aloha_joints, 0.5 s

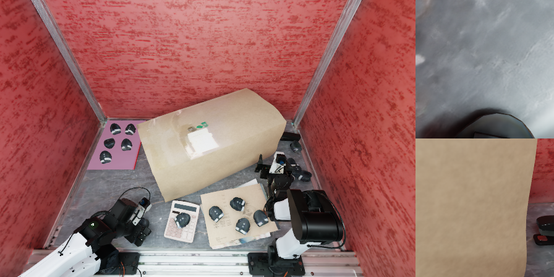R joints -1 91 14 75 6 3, 375 -333 142, 99 -13 -5, -13 -99 -2, 91. L joints -34 35 16 -46 0 0, 129 219 23, 35 -23 -91, -56 -83 -1, 90. Camera -122 -45 878, 64 -1 -77, 0 -100 1
[-0.585, 0.609, 0.278, -0.806, 0.000, 0.005, 0.99, -0.023, 1.586, 0.240, 1.305, 0.102, 0.049, 1.00]

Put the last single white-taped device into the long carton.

[-0.585, 0.609, 0.277, -0.802, 0.001, 0.005, 0.56, -0.023, 1.586, 0.240, 1.305, 0.102, 0.049, 1.00]
